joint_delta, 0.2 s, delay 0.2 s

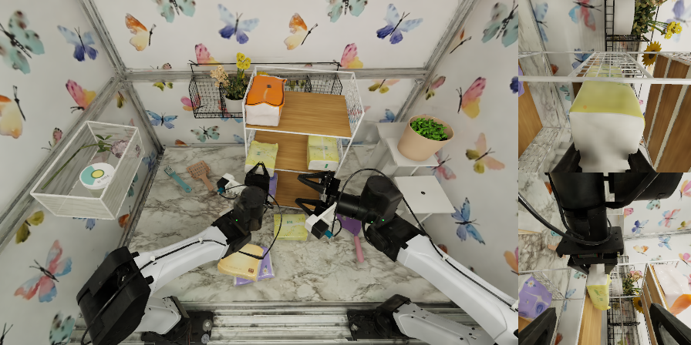R joints 26 64 46 11 -38 -88, 280 -54 307, 43 90 -10, 14 4 99, 89. L joints -48 85 51 29 -39 -93, 377 57 278, 99 -14 -5, 5 -2 100, 34. Camera -51 62 797, 63 0 -78, -1 -100 0

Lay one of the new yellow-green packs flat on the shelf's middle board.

L515520509526514503552
